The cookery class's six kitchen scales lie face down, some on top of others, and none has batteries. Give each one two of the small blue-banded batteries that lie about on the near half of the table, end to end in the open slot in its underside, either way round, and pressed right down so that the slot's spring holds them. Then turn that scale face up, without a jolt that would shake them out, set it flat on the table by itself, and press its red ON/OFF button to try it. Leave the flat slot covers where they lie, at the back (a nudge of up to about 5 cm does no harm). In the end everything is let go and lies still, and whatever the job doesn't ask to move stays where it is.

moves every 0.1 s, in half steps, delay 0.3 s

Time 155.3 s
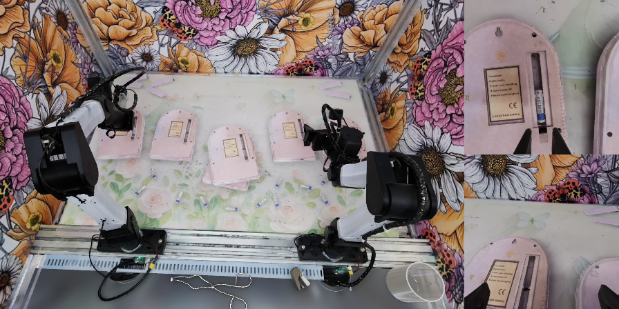C560 R576682386486530594599504514093 L408686390500590543600503493019

L527518414478528501500
L532518398476532503500
L526512422480526501500
L526512424480526501507
L527518418478528501507
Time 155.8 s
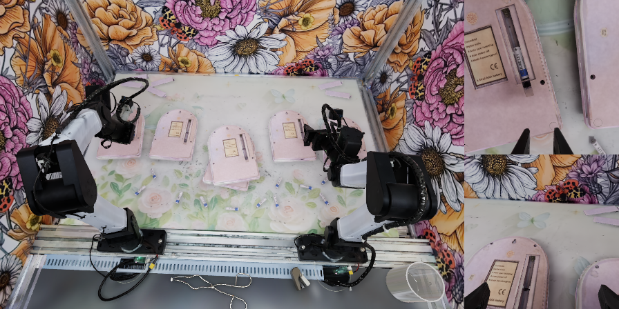C560 R576682386486530594599504514093 L412686375504594535597505476021

L534522398474532503500
L528514420478524501500
L528518420478526503500
L525524416478528503500
L530530398474532503500
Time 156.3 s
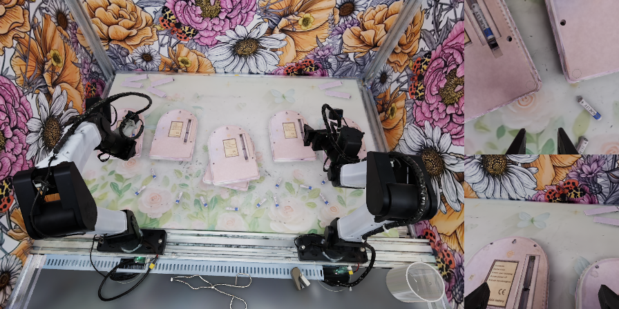C560 R576682386486530594599504514093 L415687361506596527592505461027

L522520421478524503500
L518528427478524505500
L516536433478524505500
L516542431478524505500
L513534441480522505500
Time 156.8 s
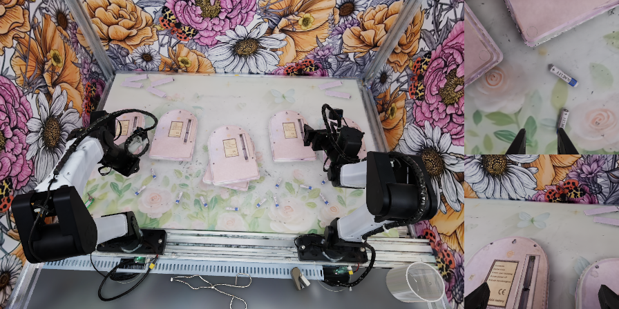C560 R576682386486530594599504514093 L420690349508598520585504447027

L509526449482518505500
L506526464484514505500
L502526472486508503500
L501526478488506503500
L501526484490504503500
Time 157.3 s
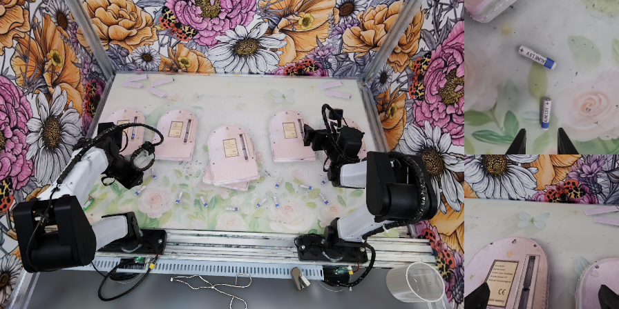C560 R576682386486530594599504514093 L422696340508599513578502437027

L499526488492502502500
L499526490492502502500
L499524490492502502500
L499516490490502503500
L499512488490502503500
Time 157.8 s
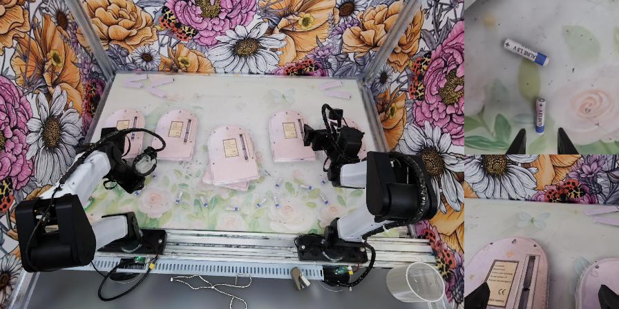C560 R576682386486530594599504514093 L423700339507599512576502435027

L501508488490502503500
L501508486490502503500
L501508486490502503500
L501508486490500501500
L501506486490500501500
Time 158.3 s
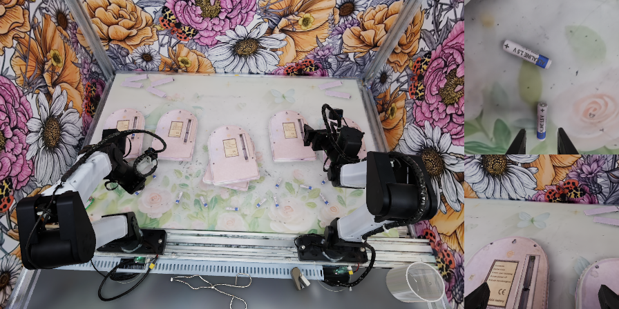C560 R576682386486530594599504514093 L423701339507599512576502435027

L499504488492500500500
L499502490
L500500494
hold
hold
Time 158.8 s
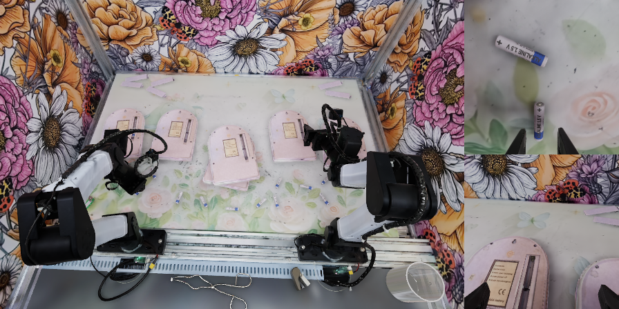C560 R576682386486530594599504514093 L423702338506599509576501435027

hold
hold
hold
hold
hold
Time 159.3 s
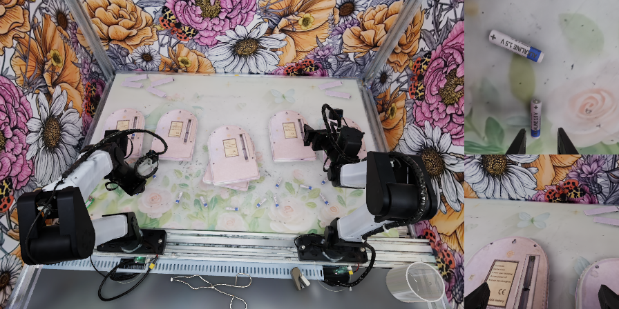C560 R576682386486530594599504514093 L423702337506600507576500435027

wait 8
L496514506502504500500
L491530513502508500500
L491538513502506500500
L494540506
L498532502
L498526502
L498520496
L499516490500502500500
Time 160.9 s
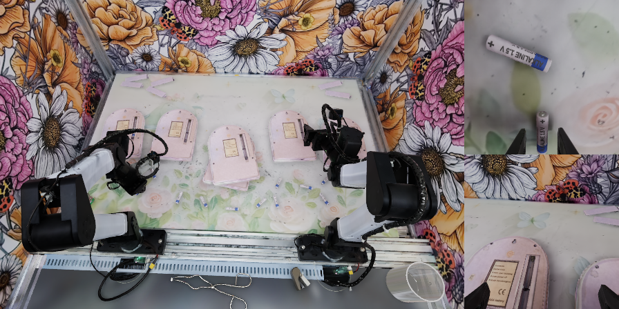C560 R576682386486530594599504514093 L422707339506600506574499433027

L499514488
L500510492
L500510492
L500510492
L499510490
